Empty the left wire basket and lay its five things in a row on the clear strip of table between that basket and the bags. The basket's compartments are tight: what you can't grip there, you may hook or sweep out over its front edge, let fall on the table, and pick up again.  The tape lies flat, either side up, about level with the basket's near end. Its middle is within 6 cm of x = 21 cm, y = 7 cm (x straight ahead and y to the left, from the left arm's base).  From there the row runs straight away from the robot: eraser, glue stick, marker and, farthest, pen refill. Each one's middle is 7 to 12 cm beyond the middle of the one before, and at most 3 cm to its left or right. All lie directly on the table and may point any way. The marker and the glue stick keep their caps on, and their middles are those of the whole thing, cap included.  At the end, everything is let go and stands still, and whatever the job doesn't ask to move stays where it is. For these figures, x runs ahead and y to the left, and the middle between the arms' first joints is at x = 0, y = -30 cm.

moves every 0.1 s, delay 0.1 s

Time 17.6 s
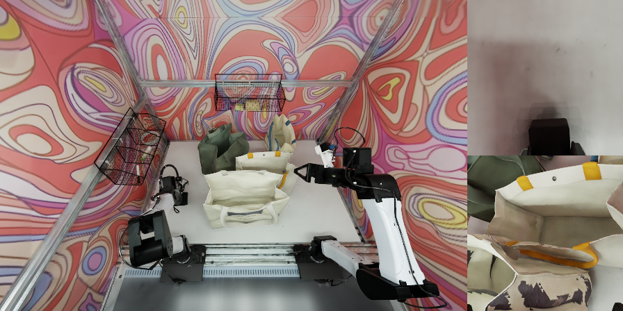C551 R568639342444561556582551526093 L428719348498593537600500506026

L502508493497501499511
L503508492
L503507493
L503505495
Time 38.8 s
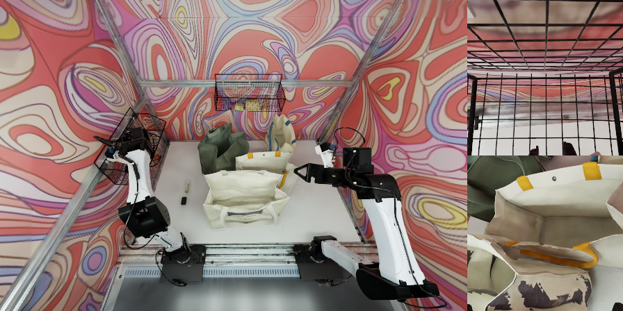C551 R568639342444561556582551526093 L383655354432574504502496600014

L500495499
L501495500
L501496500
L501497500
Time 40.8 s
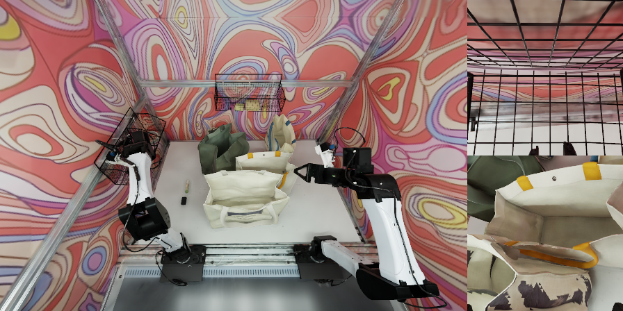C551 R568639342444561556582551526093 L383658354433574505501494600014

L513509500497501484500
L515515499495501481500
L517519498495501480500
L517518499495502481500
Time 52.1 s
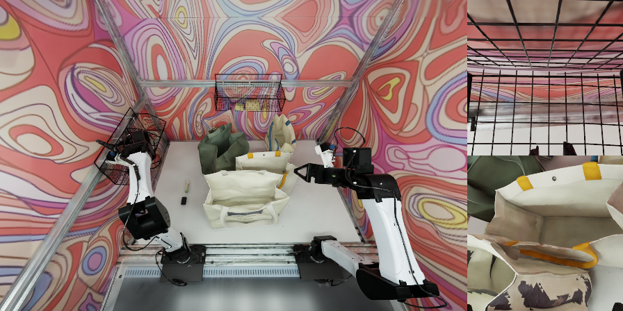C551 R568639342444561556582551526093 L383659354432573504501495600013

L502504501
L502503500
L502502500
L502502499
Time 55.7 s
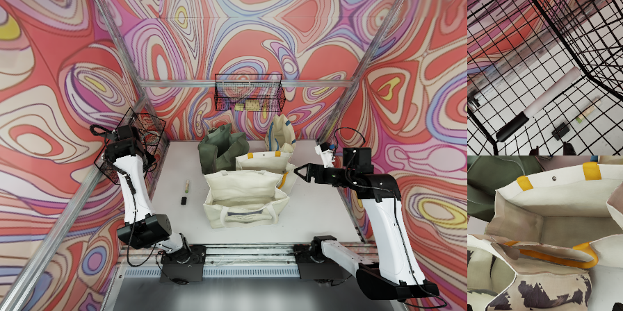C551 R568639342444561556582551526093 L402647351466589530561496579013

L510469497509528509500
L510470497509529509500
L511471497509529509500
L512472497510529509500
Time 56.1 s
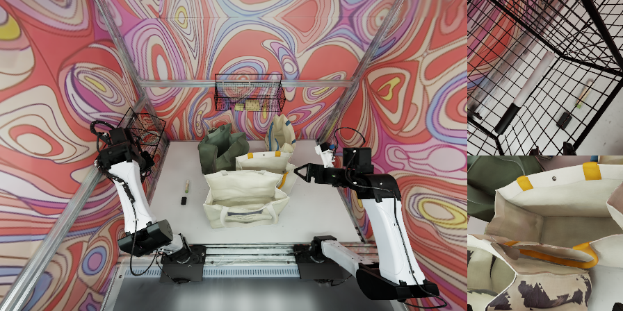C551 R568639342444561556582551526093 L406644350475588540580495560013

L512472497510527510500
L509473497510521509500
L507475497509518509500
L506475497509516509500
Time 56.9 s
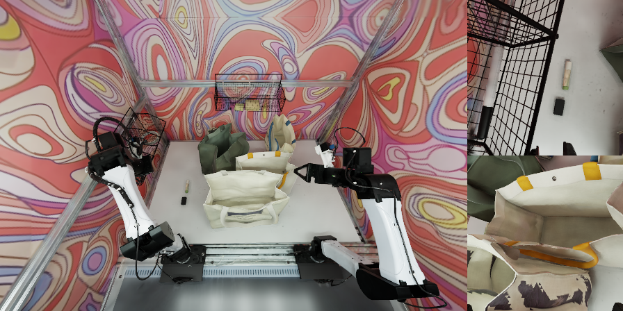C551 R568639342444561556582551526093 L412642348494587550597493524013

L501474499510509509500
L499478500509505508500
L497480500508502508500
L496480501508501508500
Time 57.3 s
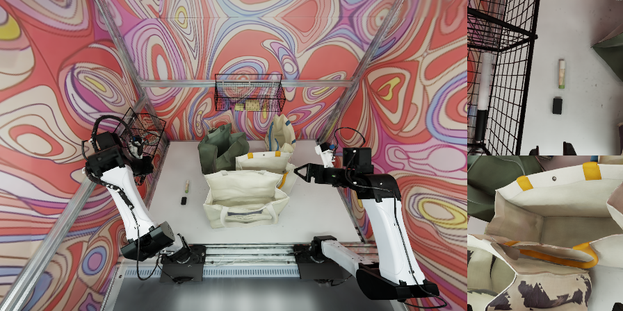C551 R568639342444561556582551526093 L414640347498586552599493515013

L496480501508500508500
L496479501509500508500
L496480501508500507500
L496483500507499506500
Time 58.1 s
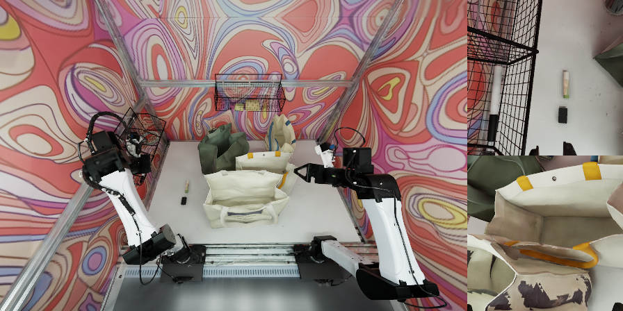C551 R568639342444561556582551526093 L413634347493581558599499514013

L498503501
L499503501
L499503501
L500503501
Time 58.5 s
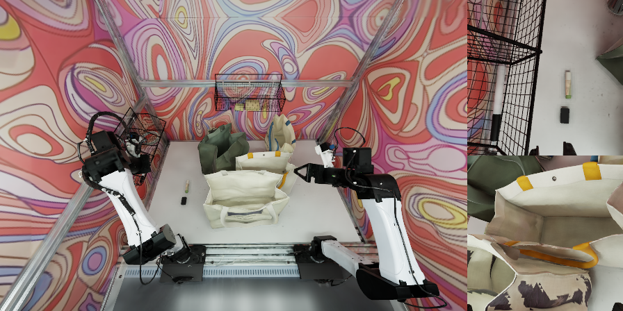C551 R568639342444561556582551526093 L413634347492581558599499514013

L500503501
hold
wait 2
L495505505499502503500
L489509510497504505500
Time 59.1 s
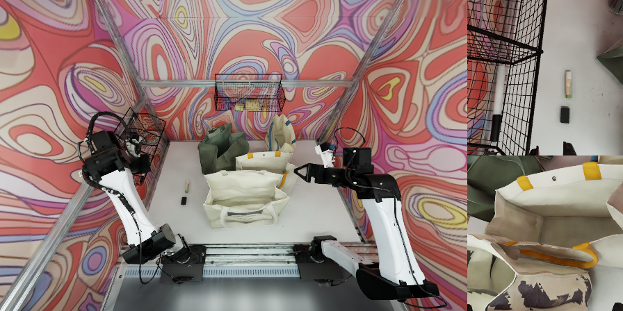C551 R568639342444561556582551526093 L413635348492581558599499514013

L480516518495507509505
L473521524493509513505
L478516519494508511500
L477515518495508511500
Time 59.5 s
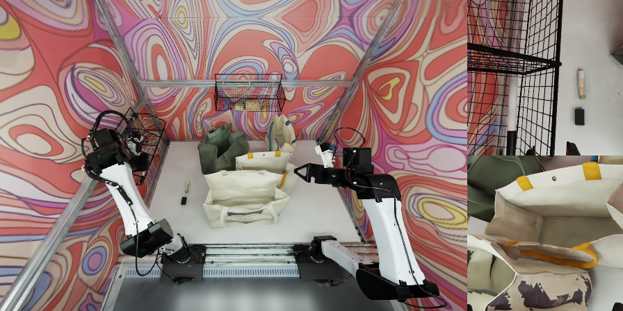C551 R568639342444561556582551526093 L407639353489584554599507509018

L478514516495508510500
L482510513496507509500
L485513511495505507500
L487511508495503505500
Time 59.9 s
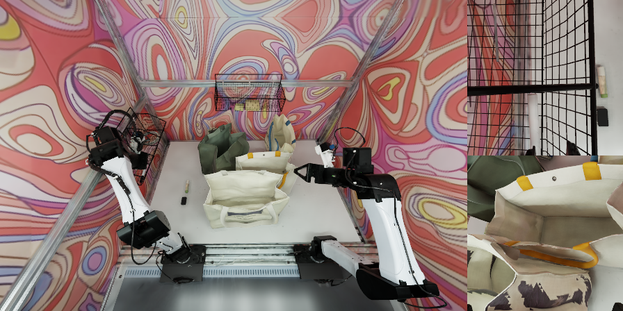C551 R568639342444561556582551526093 L401645358486586549599515502018

L489511507494502504500
L490512506494502503500
L492508505495501503500
L494503502497501503500
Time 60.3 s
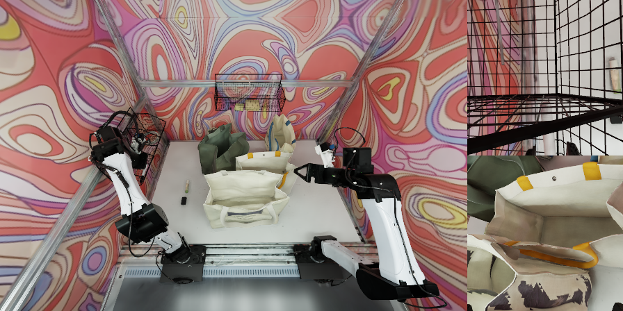C551 R568639342444561556582551526093 L397650360485589544598517499018

L496501503498500502500
L497502504497500501500
L497503505496500501500
L498505504494500501500
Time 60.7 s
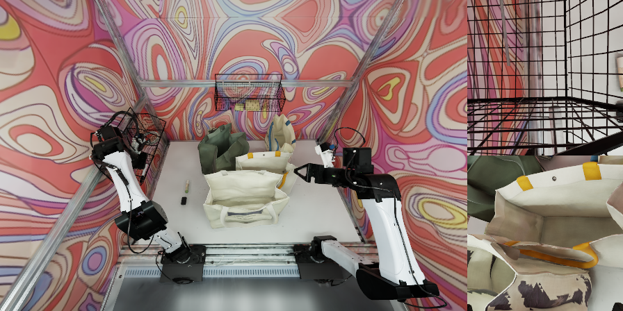C551 R568639342444561556582551526093 L395651361483589541598519499018

L500505501495500500500
L501503498496500500500
L502501497
L503499497
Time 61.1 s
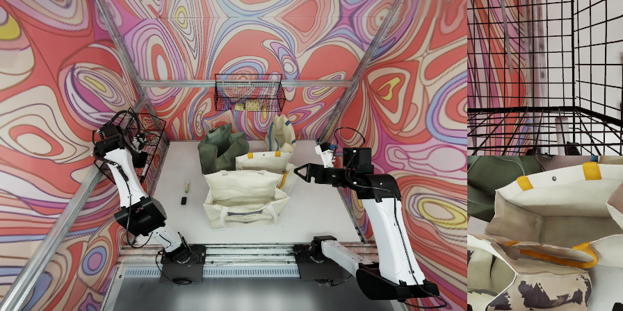C551 R568639342444561556582551526093 L394653362482591538598520498018

L503499498
L503499498
L503500498
L503500498
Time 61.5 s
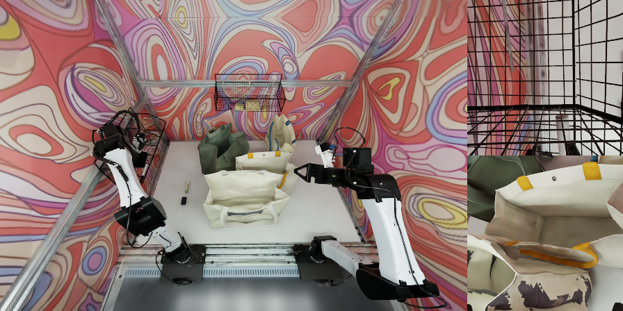C551 R568639342444561556582551526093 L394652362482591538598520498018

L503500499
L501500499
hold
hold
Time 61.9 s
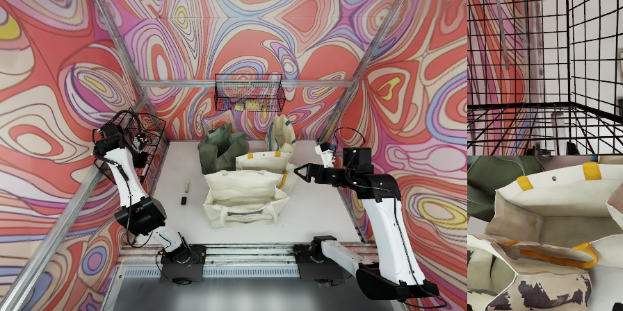C551 R568639342444561556582551526093 L395652362482591537598520498018

hold
L501507501499500500500
L503513502497500500500
L503518503496500499500
L501520504496500500500
L498516504497500500500
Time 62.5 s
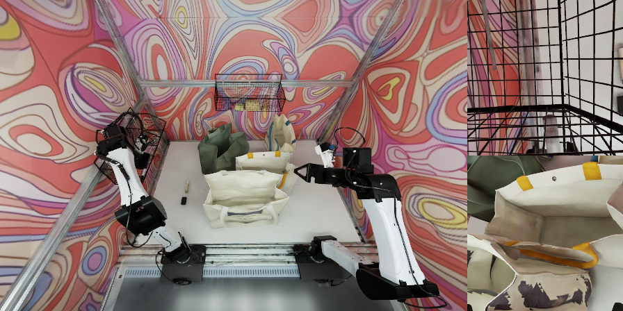C551 R568639342444561556582551526093 L396655362483593534598519496018

L497514504
L497509504
L498507503
L499505503
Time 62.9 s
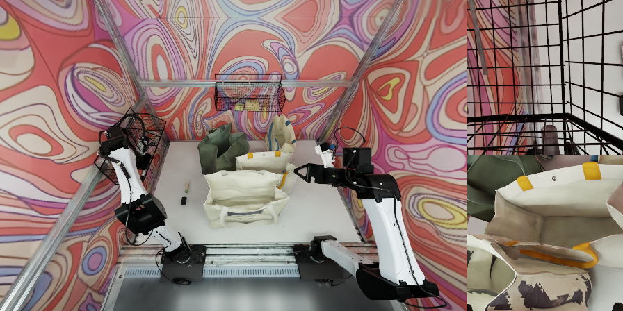C551 R568639342444561556582551526093 L395658362483593532598519496018

L499505502
L499505501499500500494
L499505502499500500494
L500505501499500500491
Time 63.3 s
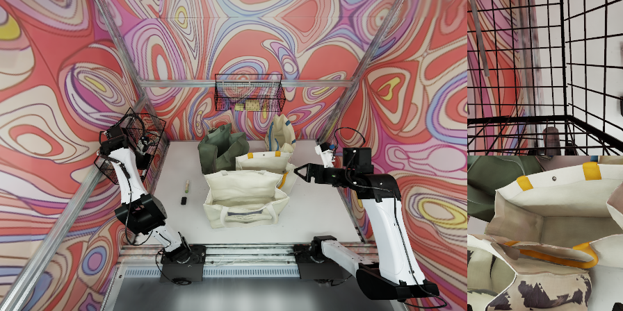C551 R568639342444561556582551526093 L395658362483593532598519496014

L500503501499500500493
L501502500499500500495
L501502499499500499495
L501502499499500499495
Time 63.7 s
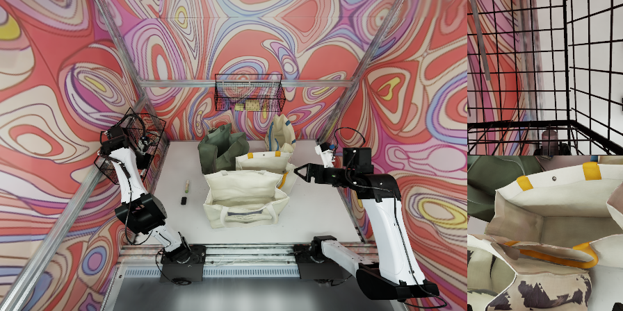C551 R568639342444561556582551526093 L395659363482593532598520496008

L501502499499500499495
L501500498500500499504
L501497498
L501491497502499499500
L500485496504499499500
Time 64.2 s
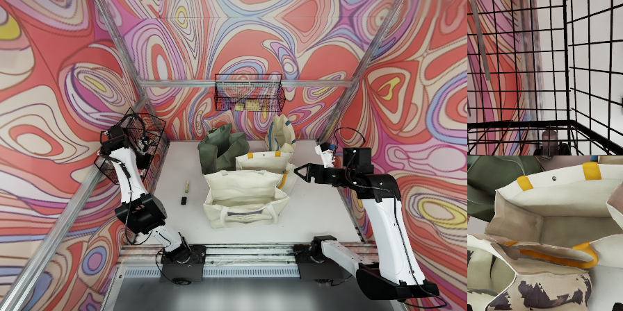C551 R568639342444561556582551526093 L395659363482593532598520496008

L500480495505499499500
L501475496506499499500
L500477497506499500500
L500482498505499500500
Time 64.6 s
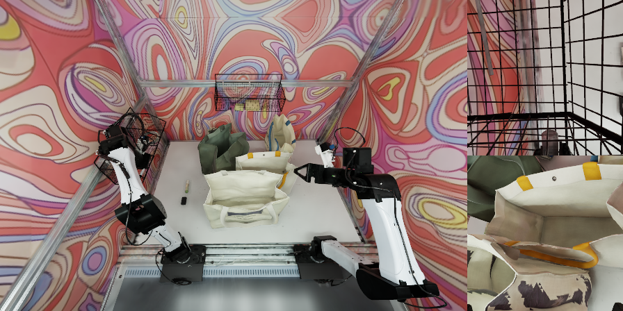C551 R568639342444561556582551526093 L395656362483593533598519496008

L500488498504500500500
L500488498504500500500
L499488499504499500500
L499488499504499500500
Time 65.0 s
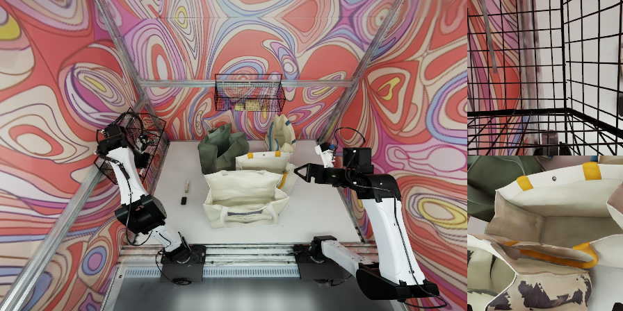C551 R568639342444561556582551526093 L395655362483593534598519496008

L499489499504500501500
L500492500503500501500
L501494499
L501494499
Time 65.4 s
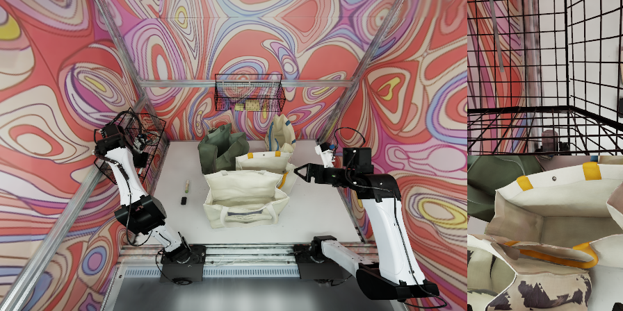C551 R568639342444561556582551526093 L395654362484592535598519497008

L501494499
L501495499
L500496500
hold
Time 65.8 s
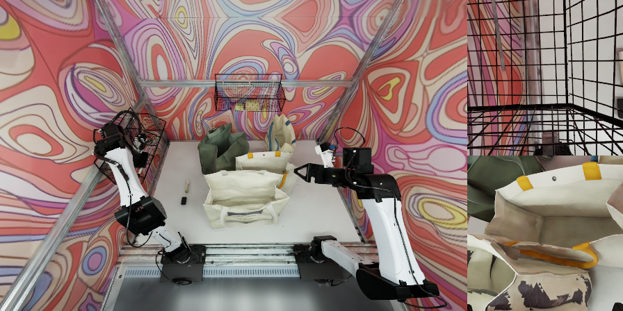C551 R568639342444561556582551526093 L395653362483592536598519497008

hold
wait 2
L500498501503500499500
L501494501506499498500
L502487502511498497500
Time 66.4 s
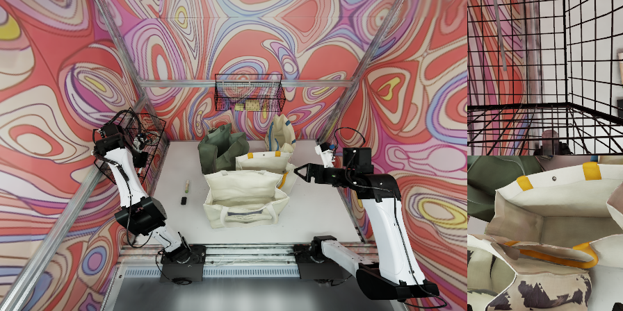C551 R568639342444561556582551526093 L395652362483591538598519498008

L504482501514497496500
L507479501516497495500
L508479502517497494500
L510479503517497494500
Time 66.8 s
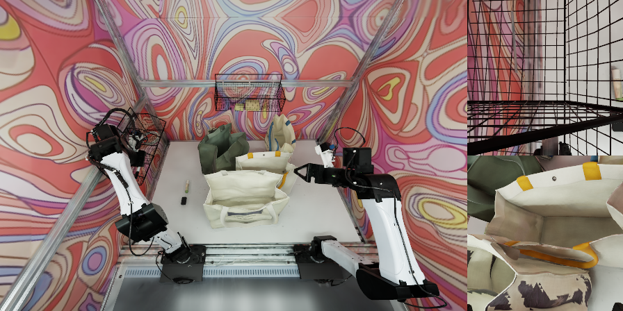C551 R568639342444561556582551526093 L396645361484585550598517503008

L511479504516497493500
L513476507515497493500
L515474509514497493500
L523477508511496492500
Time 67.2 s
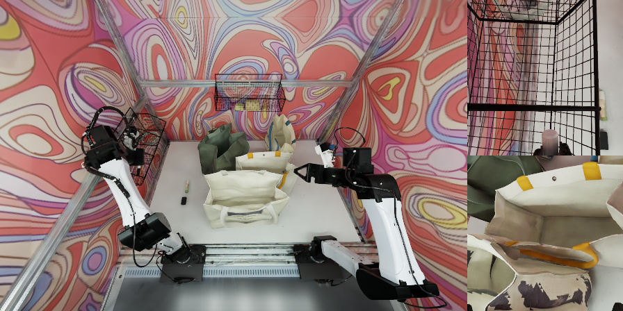C551 R568639342444561556582551526093 L400637361486577562599511508008

L531476507510496492500
L539489502505497493500
L539502497501497494500
L530513495497496495500
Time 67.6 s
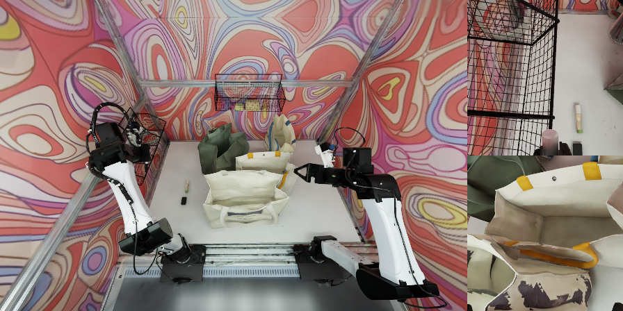C551 R568639342444561556582551526093 L411631362490573568599504510008

L524525495493496496500
L521533497491496497500
L520534497490496498500
L519535497490497499500
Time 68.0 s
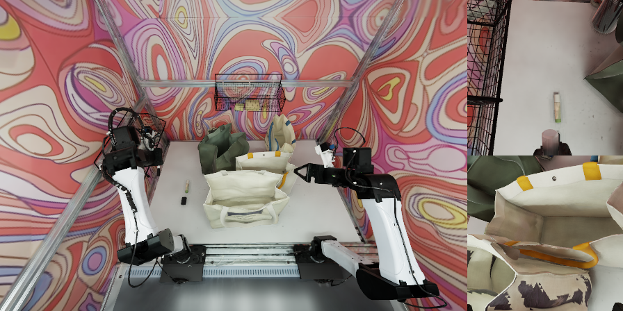C551 R568639342444561556582551526093 L422637359495577564600500509008

L517535499491496500500
L515536499492497500500
L509539504493496500500
L504540509495495501500
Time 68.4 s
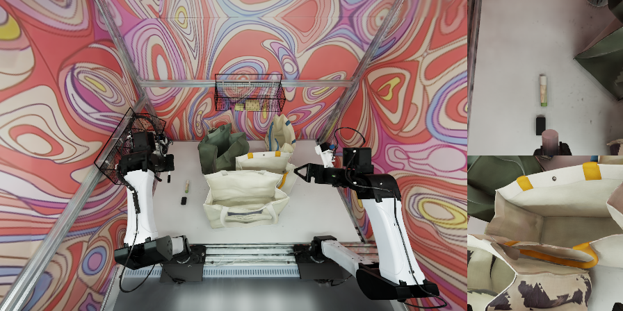C551 R568639342444561556582551526093 L430648357497583555600498508008

L502544513495495501500
L500532513497496501500
L499531514498496502500
L500535516498496502500
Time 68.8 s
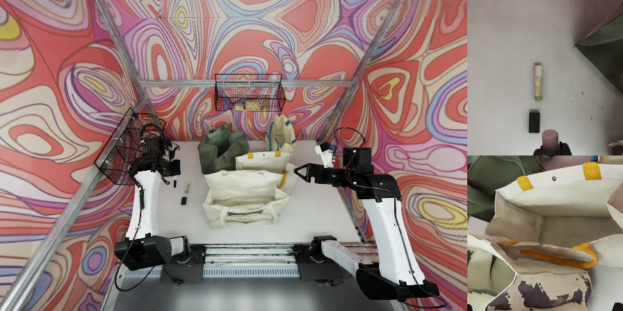C551 R568639342444561556582551526093 L432659359497587550599497510008

L502547517495497501500
L501539514496497501500
L500539516496497501500
L501541516497497502500
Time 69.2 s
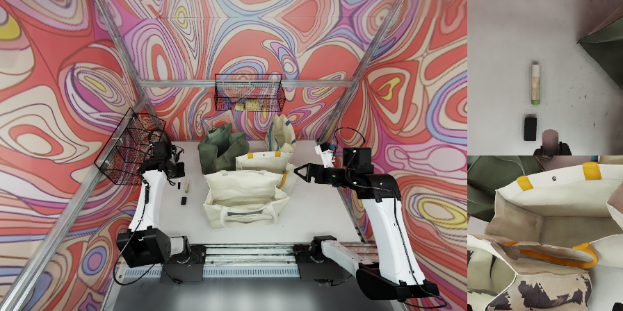C551 R568639342444561556582551526093 L433670362497588547599497512008

L503549516495497501500
L502541512495497501500
L501541512495497502500
L501541513496497502500
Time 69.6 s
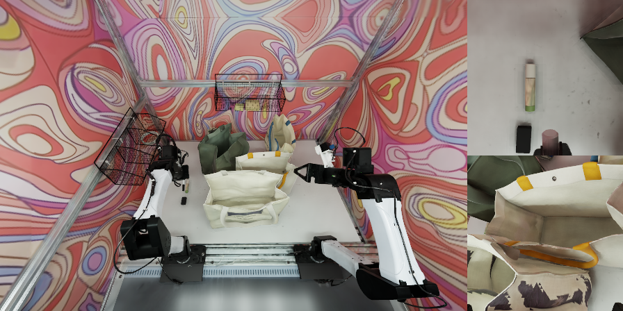C551 R568639342444561556582551526093 L435681365497590543599497513008

L502550512495497502500
L500543509495497501500
L500543508495497502500
L500543510496498502500
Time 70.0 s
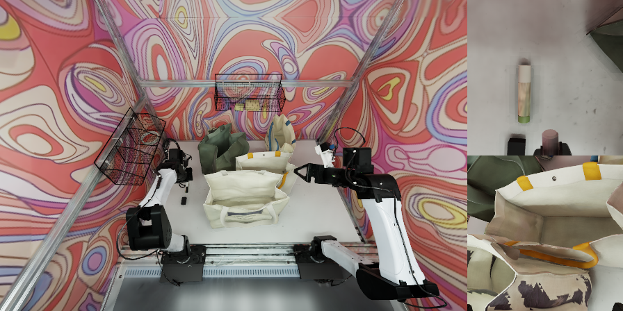C551 R568639342444561556582551526093 L436693368497592539599497515008

L502551509494498502500
L501544505494498502500
L501543504495498502500
L501540505496498502500
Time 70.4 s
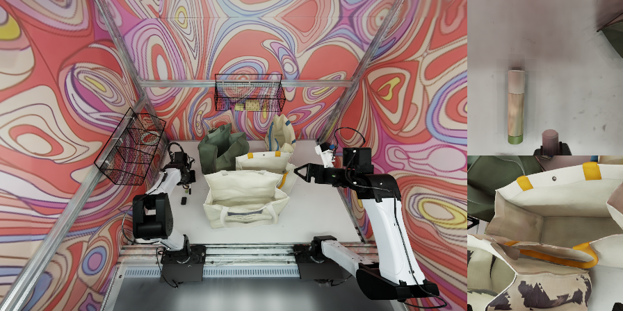C551 R568639342444561556582551526093 L437704370497594534599498516008

L501543504496498502500
L500541501495498502500
L499534499496498502500
L499529499497498502500
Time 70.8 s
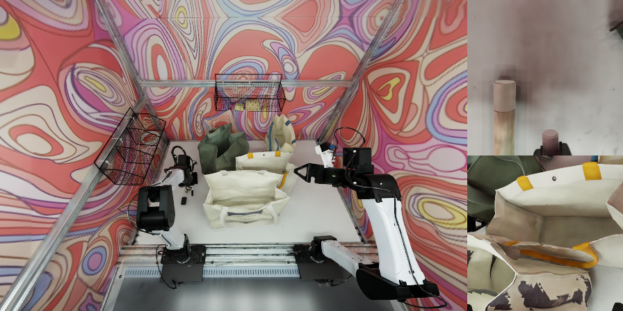C551 R568639342444561556582551526093 L438713372497595532599498517008

L499526497497498502500
L499526495496499502500
L499525494496499502500
L499522493496499502500
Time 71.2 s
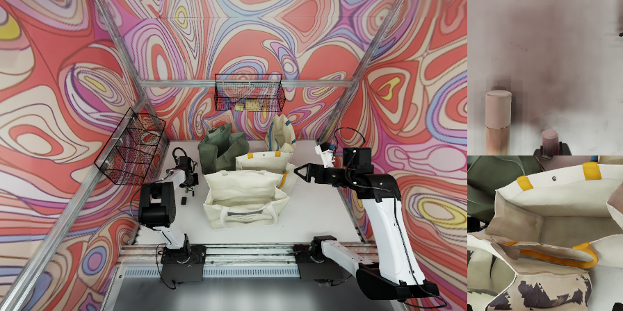C551 R568639342444561556582551526093 L438717374497594533598497517008

L499522492496499502500
L499522492496499502500
L499524491496499502500
L499522491495499502500
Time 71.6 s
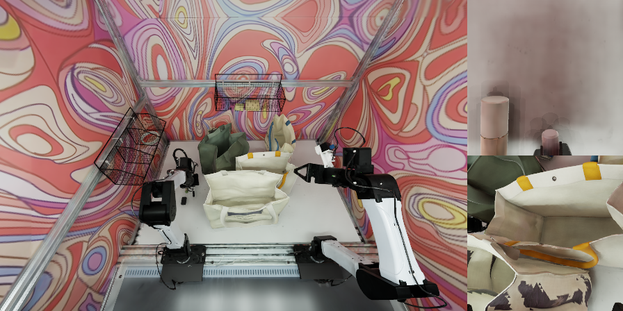C551 R568639342444561556582551526093 L438720374497594534598497518008

L499519491495500502500
L499515492496500502518
L499514491496500502518
L499514491496500502512
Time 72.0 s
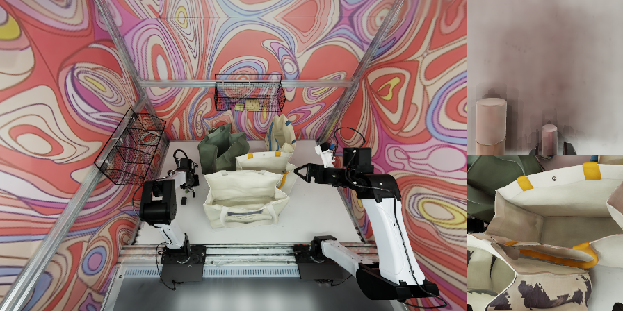C551 R568639342444561556582551526093 L438721374497594533598497518019

L499515490495500502500
L499513491495500502500
L499509494497500502500
L499504496
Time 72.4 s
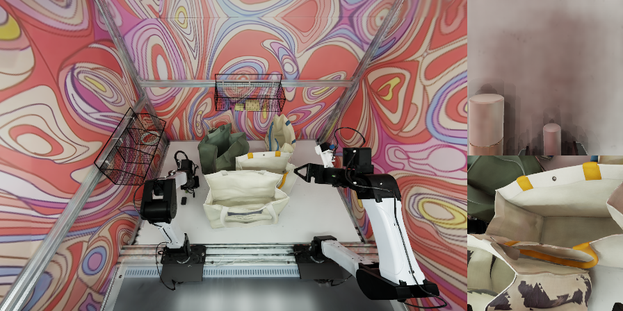C551 R568639342444561556582551526093 L438724373496595531598498518025

L499503497
L499503496
L499503496
L499503496
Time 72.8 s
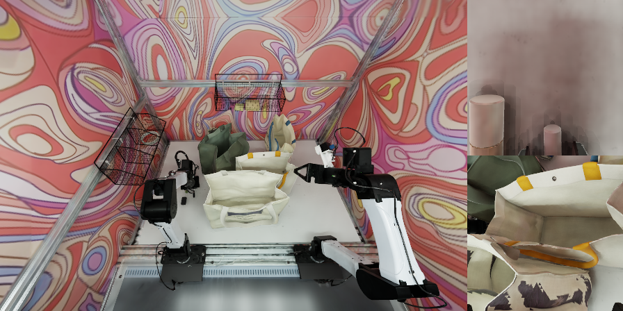C551 R568639342444561556582551526093 L438724373495595531598499518025

L500503496
L500503496
L500503496
L500503496
L500503496
L500503496
L500503496
L500503496
L500499496497500500500
L500495496496500499500
L500491497491500499500
L500487499487499498500
L501486503482500496500
L501488502478500495500
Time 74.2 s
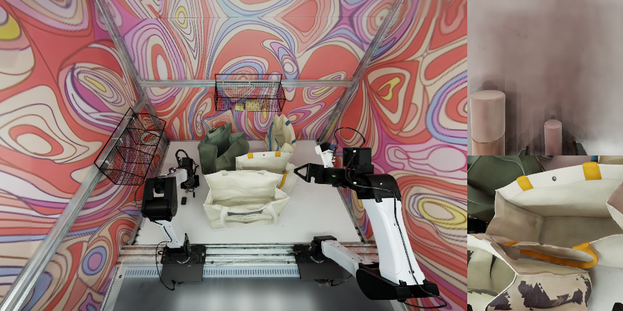C551 R568639342444561556582551526093 L438723373495597523598501518025

L503490498474500494500
L503492492471499493500
L503491488470499493500
L503490486469499493500
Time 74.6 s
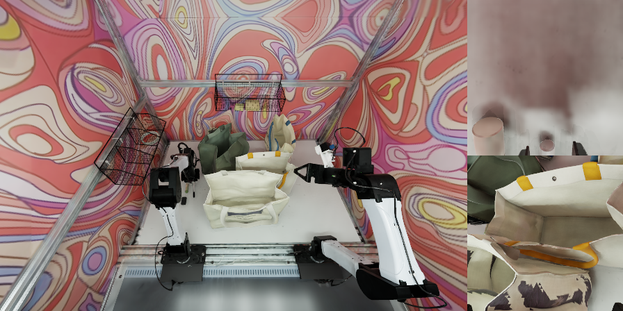C551 R568639342444561556582551526093 L438721378498600502598502517025

L503489484473499493500
L503488482476499494500
L503488480483499495500
L503488484489499496500
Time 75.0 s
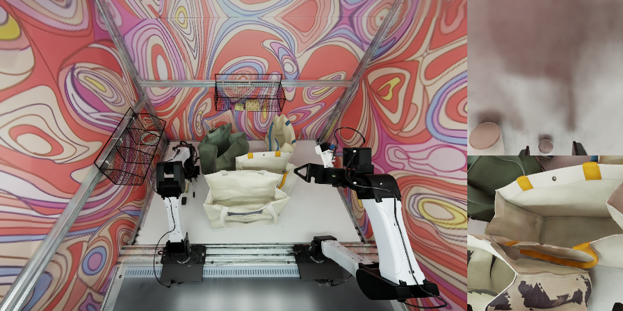C551 R568639342444561556582551526093 L438721378501598480598502518025

L502489487493499496500
L502490492495499496500
L501491495497499497500
L501492497498500497500
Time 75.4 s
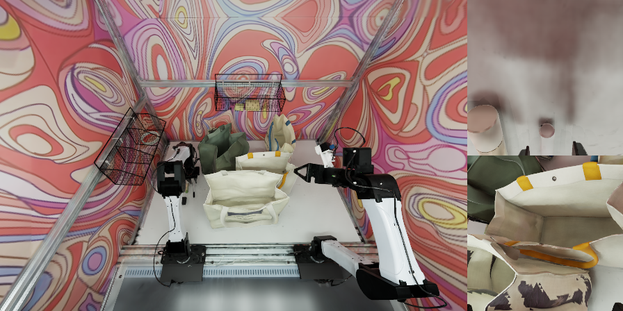C551 R568639342444561556582551526093 L438720375502597474598502518025

L501494497498500498500
L501496498
L501498499
hold
